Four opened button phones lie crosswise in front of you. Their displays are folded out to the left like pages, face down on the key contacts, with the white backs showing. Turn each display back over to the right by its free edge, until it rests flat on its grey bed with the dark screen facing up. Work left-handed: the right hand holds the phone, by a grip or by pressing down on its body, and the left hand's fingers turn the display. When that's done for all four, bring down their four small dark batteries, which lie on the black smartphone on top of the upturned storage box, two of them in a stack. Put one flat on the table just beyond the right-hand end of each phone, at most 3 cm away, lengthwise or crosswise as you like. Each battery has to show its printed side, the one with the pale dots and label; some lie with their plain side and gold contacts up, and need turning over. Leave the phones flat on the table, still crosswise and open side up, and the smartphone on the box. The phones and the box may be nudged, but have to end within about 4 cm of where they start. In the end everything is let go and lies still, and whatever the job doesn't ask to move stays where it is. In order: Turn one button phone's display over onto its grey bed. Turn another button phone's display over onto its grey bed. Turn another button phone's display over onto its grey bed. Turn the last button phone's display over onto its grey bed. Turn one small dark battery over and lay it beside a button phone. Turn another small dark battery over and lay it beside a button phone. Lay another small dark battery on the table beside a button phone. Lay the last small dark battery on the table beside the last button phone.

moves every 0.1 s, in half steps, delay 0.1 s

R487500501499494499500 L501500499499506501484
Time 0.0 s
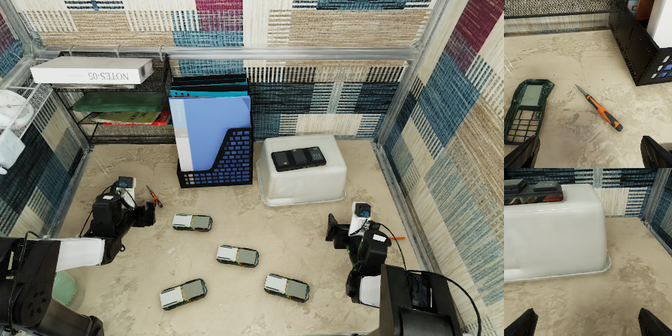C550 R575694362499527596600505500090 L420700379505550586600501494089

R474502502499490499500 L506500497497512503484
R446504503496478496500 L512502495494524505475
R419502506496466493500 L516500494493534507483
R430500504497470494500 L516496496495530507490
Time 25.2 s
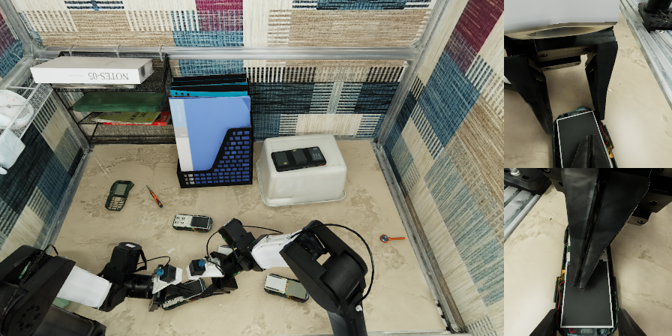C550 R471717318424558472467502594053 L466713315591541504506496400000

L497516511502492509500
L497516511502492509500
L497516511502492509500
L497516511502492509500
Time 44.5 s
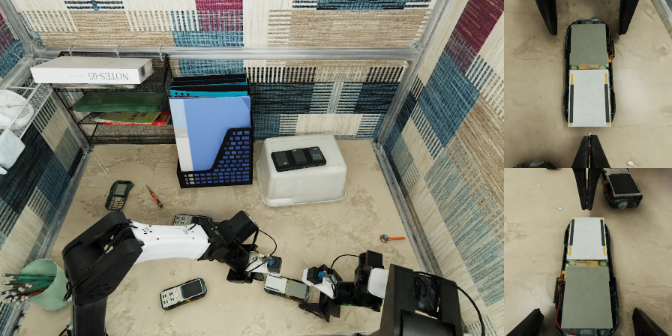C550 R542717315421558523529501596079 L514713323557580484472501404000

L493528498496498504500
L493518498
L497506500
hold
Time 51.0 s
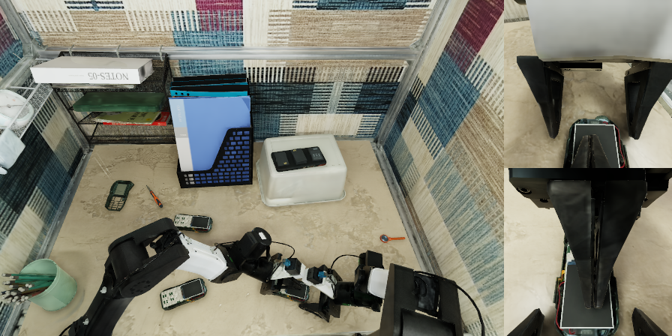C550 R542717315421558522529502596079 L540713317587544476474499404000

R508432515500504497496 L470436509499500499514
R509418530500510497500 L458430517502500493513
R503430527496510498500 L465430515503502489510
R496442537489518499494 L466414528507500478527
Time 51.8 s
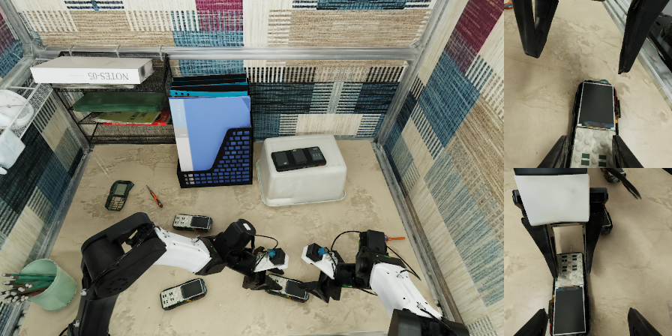C550 R541700323425560528538505593071 L526711322584551480482491402038

R492434607492544488495 L460344563512494445526
R494440595498538489492 L469356552512496448526
R499428612501546489494 L463342566514492444512
R499428617495552488500 L456334567515492443507
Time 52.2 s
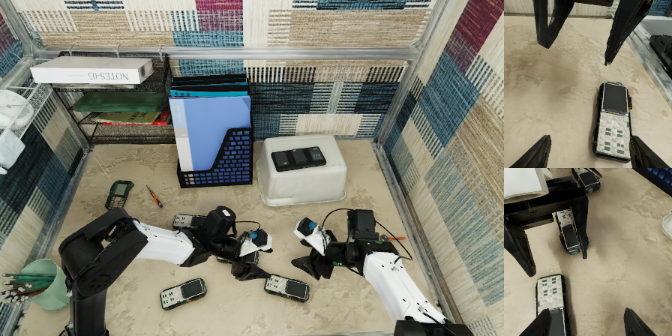C550 R537693334431564534550508586063 L519702331590542487490491401072

R498440599498542489495 L466352542516498450500
R496430612501544489495 L455340555518494448500
R499430615496550487500 L448334559520492444500
R501440596499542490495 L459354541519498453500
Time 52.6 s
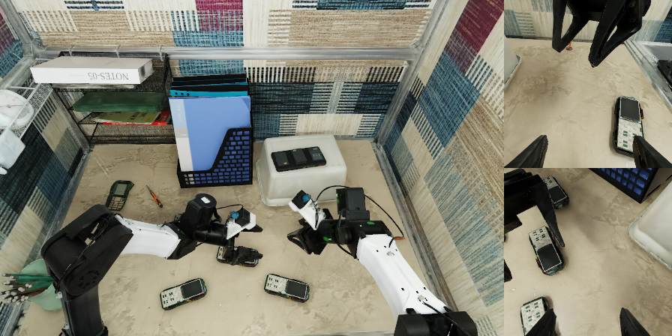C550 R535685347441569542564509576057 L512692341596529495498491400075

R498432602499546490495 L447346551521494451500
R500432603495550488500 L440336552522492450500
R500442589496542490500 L452352533523498454500
R499448585499538490500 L452358528525498459500
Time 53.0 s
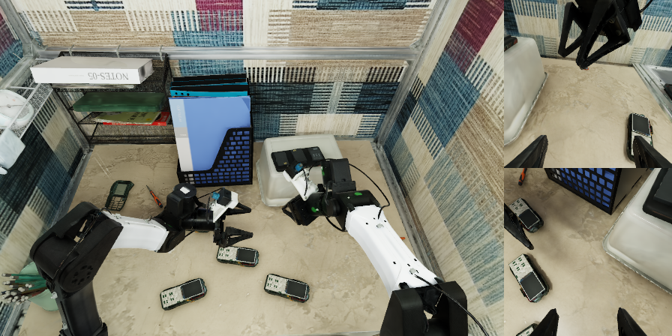C550 R532675362452574548577508563053 L505681352599515505507489401075

R508462574496540490500 L460366518524500461500
R504458591498540489500 L455368519526500463500
R502462574500532492500 L460380512527500467500
R507466572502532490500 L467392506527500473500
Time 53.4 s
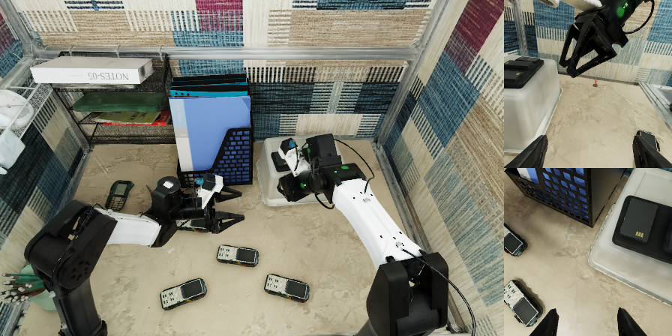C550 R530670374463577551586507551053 L499673359599504511512487402075

R508470577500534492500 L478402496527504476500
R501466593502536490500 L479406495526504479500
R502474577503532492500 L479412495528504480500
R504478567500530492500 L483418494528504483500
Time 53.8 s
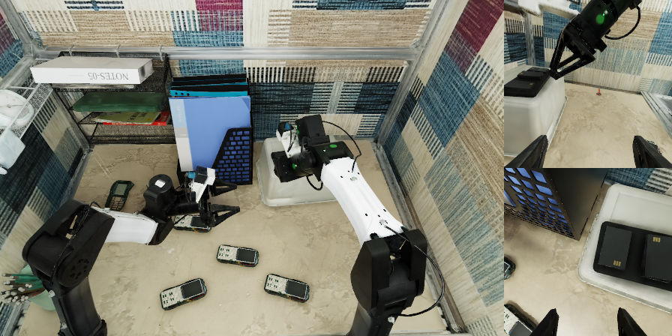C550 R529668386472580554592506539053 L497669361599498514513486402075

R507480558500528492500 L488422490528506486500
R507476561503526492500 L491426487528506486500
R506482551503522492500 L491428487529506487500
R507486540502520493500 L489428488529506487500
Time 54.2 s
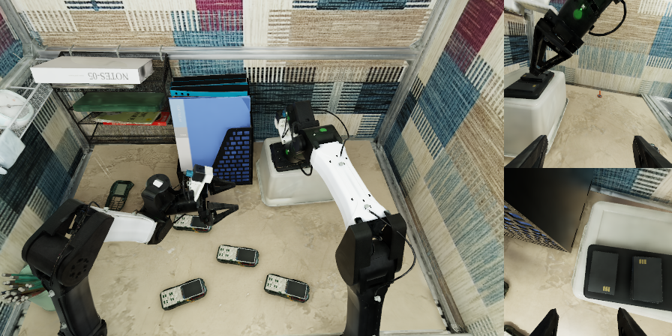C550 R528666394479582554595504530053 L496668362599497514513486402075

R505486536505518493500 L491432490527504488500
R506486527506514495500 L492442488523502490500
R506486524506512495500 L496456490517502492500
R504486529506512495500 L497478494509500495500
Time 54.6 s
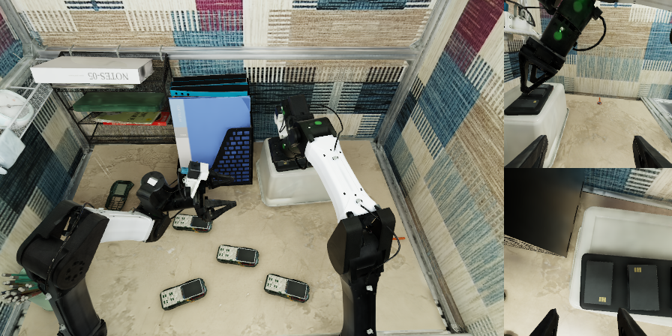C550 R528667398484583553597503524053 L495659361599490511511496401075

R504484534509512495500
R503488533507512493500 L500506503
R503490527506512495500 L500508503
R505488523507510496500 L500510503
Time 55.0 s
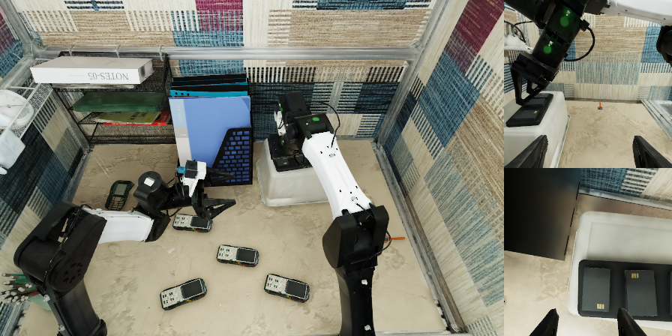C550 R528666401486584553598503521053 L495658360599489510510499401075

R505488517507508496500 L501510501
R505486514509506495500 L501510501
R505484517510506496500 L501510501
R505484517510506496500 L501510501
